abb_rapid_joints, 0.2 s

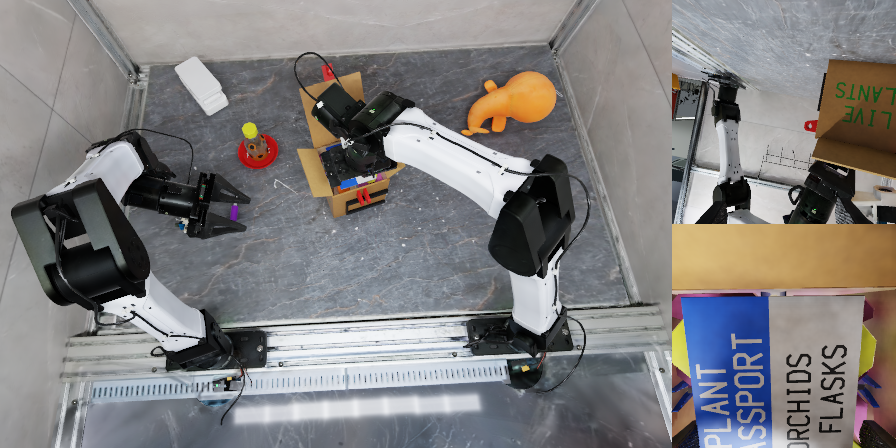R joints 45 121 106 -63 7 28, 343 5 119, 24 6 -97, 26 -96 1, 87. L joints 16 106 67 -91 56 -56, 246 233 147, -12 -90 -42, 98 -4 -19, 57. Camera -21 53 804, 34 0 -94, -5 -100 -2
T_ROB_R: MoveAbsJ [45.0,121.0,106.1,-62.8,7.3,28.2], vmax, fine, tool0;
T_ROB_R: g_MoveTo 87.0;
T_ROB_L: MoveAbsJ [16.4,106.3,66.7,-91.2,55.5,-56.1], vmax, fine, tool0;
T_ROB_L: g_MoveTo 57.5;

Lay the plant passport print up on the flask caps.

T_ROB_R: MoveAbsJ [44.9,121.7,113.8,-70.9,7.4,28.1], vmax, fine, tool0;
T_ROB_R: g_MoveTo 85.5;
T_ROB_L: MoveAbsJ [16.4,106.4,66.9,-93.1,55.5,-56.2], vmax, fine, tool0;
T_ROB_L: g_MoveTo 57.9;
